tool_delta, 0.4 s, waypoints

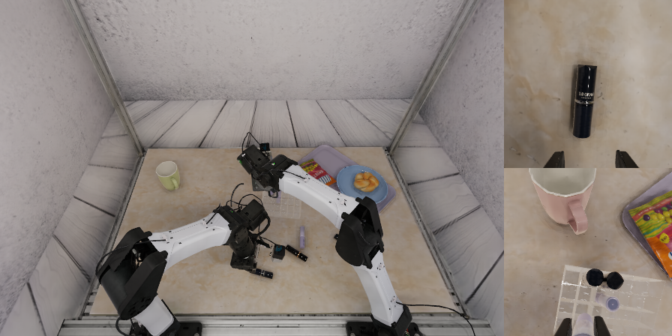R 57 716 571, 10 78 61, 99 -14 1, 16. L 1 804 316, 29 95 -9, -16 -5 -99, 34. Camera 887, 0 75 66, 100 0 0

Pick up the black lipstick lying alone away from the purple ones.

R516503496501505505484 L492493524503495514501
